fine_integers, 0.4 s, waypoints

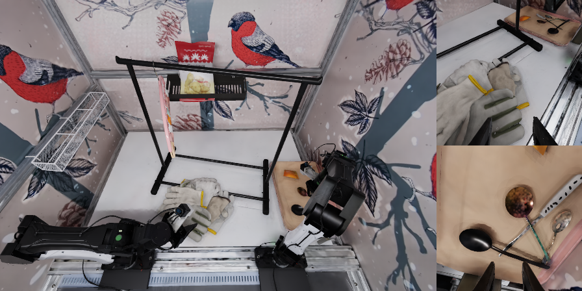R 238 -486 104, 1 1 -100, 34 -94 0, 30. L 94 47 187, 52 -66 -54, -79 -62 -1, 43. Camera -128 -58 873, 65 0 -76, -1 -100 -1
23782,-48616,10415,-30904,-5407,-237,3041,9375,4700,18748,22002,-10804,12039,4303

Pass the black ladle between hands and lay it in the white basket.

22141,-48530,11402,-30376,-7449,-405,2986,9402,4717,18755,22007,-10790,12045,4264
